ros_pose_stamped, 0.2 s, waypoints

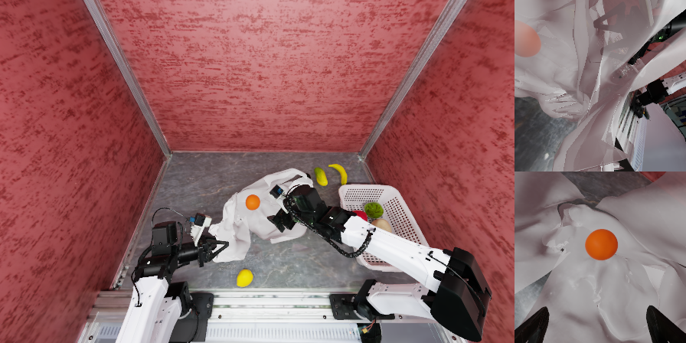R 286 -21 166, 50 55 -67, 79 -61 8, 87. L 160 165 161, 33 -90 -28, -62 -43 65, 14. Camera -51 57 799, 63 0 -77, 0 -100 1
right_pose: {position: {x: 0.2855, y: -0.0214, z: 0.1655}, orientation: {x: -0.813, y: -0.417, z: -0.379, w: 0.145}}
right_gripper: {position: 0.0866}
left_pose: {position: {x: 0.1596, y: 0.1646, z: 0.1605}, orientation: {x: 0.779, y: -0.188, z: 0.329, w: 0.499}}
left_gripper: {position: 0.0139}

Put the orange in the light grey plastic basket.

right_pose: {position: {x: 0.3082, y: 0.0068, z: 0.1510}, orientation: {x: -0.780, y: -0.440, z: -0.418, w: 0.152}}
right_gripper: {position: 0.0870}
left_pose: {position: {x: 0.1595, y: 0.1646, z: 0.1605}, orientation: {x: 0.779, y: -0.188, z: 0.329, w: 0.499}}
left_gripper: {position: 0.0000}
